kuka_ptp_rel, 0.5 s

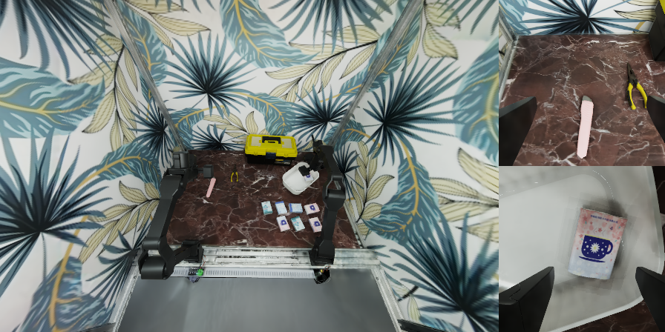R joints -6 134 125 -74 2 -29, 481 -362 90, 12 -6 -99, 38 -92 10, 65. L joints 0 70 74 -44 1 0, 354 302 285, 76 -2 -64, -1 -100 2, 86. Camera -95 40 891, 61 0 -79, 2 -100 1

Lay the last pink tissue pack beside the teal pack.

R: PTP_REL {A1 1.03, A2 3.02, A3 -0.72, A4 2.16, A5 2.60, A6 8.69}
R: GRIP(65.1)
